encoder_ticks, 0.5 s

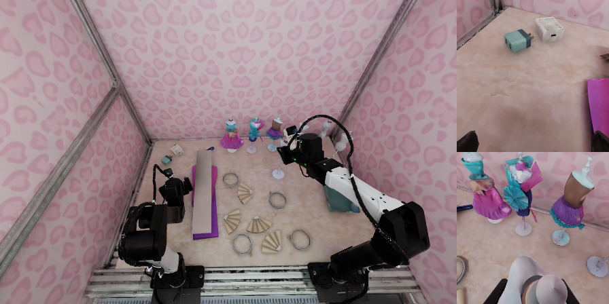R joints 20 87 67 -9 0 0, 445 -148 239, 82 29 -49, 33 -94 0, 38. L joints 2 90 24 38 -13 -11, 385 358 74, 84 26 -47, 34 -94 8, 93. Camera -105 90 878, 64 1 -77, -2 -100 -2
2271,3037,2812,1948,2047,2049,38,2076,3072,2322,2484,1901,1918,93

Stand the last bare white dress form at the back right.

2179,3029,2813,1952,2039,2044,33,2076,3072,2322,2484,1901,1918,93
